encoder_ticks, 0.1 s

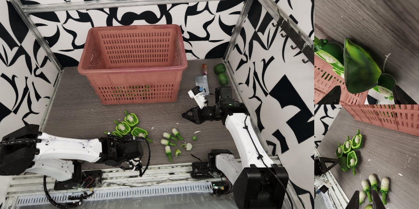R joints -3 51 39 -50 -49 -15, 203 -189 181, 36 73 -58, 53 -67 -52, 19. L joints -78 79 36 -32 -37 69, 136 94 58, 61 -6 -79, -46 79 -41, 74. Camera -186 -45 841, 57 -3 -82, -7 -100 -2
2010,2632,2495,1476,1487,1874,19,1156,2952,2456,1680,1630,2828,74

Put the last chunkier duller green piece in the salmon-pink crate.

2010,2632,2495,1476,1487,1874,18,1156,2971,2465,1690,1605,2814,74
